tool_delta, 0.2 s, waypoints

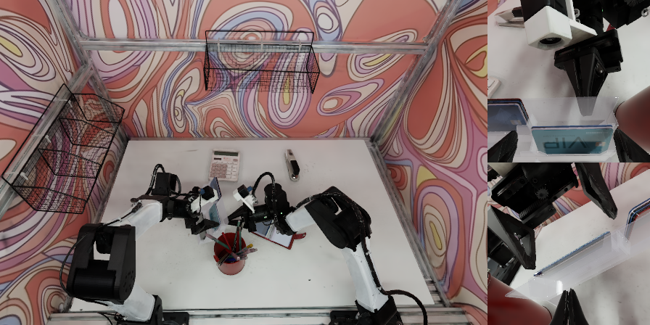R -44 822 415, -97 15 -17, -7 51 86, 0. L -94 783 429, 79 57 24, 26 4 -96, 93. Camera 891, 1 77 63, 100 -1 0

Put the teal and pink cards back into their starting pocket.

R500500500 L494505506498501497501
